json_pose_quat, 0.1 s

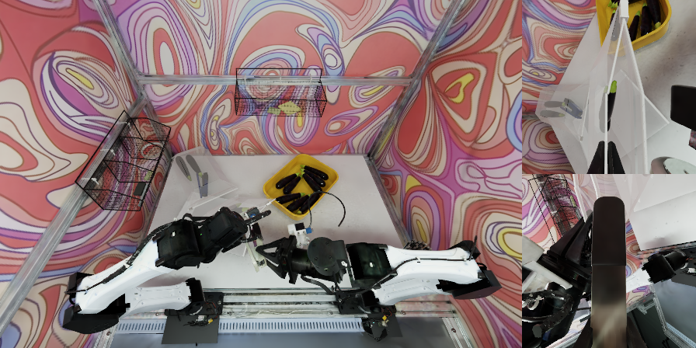R 60 65 337, 31 88 -36, -38 -23 -90, 26. L 173 153 298, 72 -22 -65, -66 -51 -55, 1. Camera -137 73 892, 64 -1 -77, -1 -100 0
{"right": {"position": [0.060, 0.065, 0.337], "rotation": [0.565, -0.785, 0.253, -0.017], "gripper": 0.026}, "left": {"position": [0.173, 0.153, 0.298], "rotation": [0.108, -0.771, 0.483, -0.402], "gripper": 0.001}}

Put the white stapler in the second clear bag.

{"right": {"position": [0.097, 0.078, 0.303], "rotation": [0.529, -0.794, 0.295, -0.043], "gripper": 0.015}, "left": {"position": [0.171, 0.149, 0.300], "rotation": [0.090, -0.770, 0.485, -0.405], "gripper": 0.000}}
